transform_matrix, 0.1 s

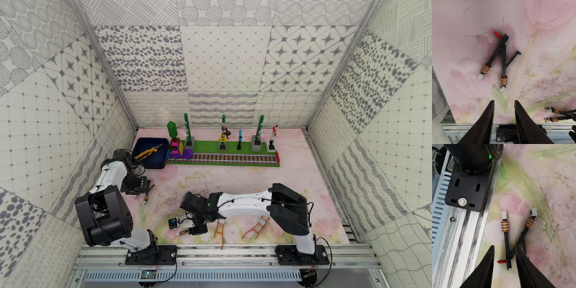R 91 155 53, -11 45 -89, 97 25 1, 35. L 241 394 87, 5 -3 -100, 8 -100 3, 33. Camera -135 44 878, 64 0 -76, 0 -100 0
right matrix: -0.229 0.967 -0.112 0.091 0.856 0.254 0.449 0.155 0.463 0.007 -0.886 0.053; gripper: 0.035
left matrix: 0.995 0.082 0.051 0.241 0.084 -0.996 -0.028 0.394 0.048 0.033 -0.998 0.087; gripper: 0.033

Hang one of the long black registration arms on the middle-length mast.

right matrix: -0.246 0.955 -0.164 0.092 0.784 0.296 0.545 0.157 0.569 0.006 -0.822 0.049; gripper: 0.045
left matrix: 0.995 0.082 0.050 0.241 0.084 -0.996 -0.028 0.394 0.048 0.033 -0.998 0.087
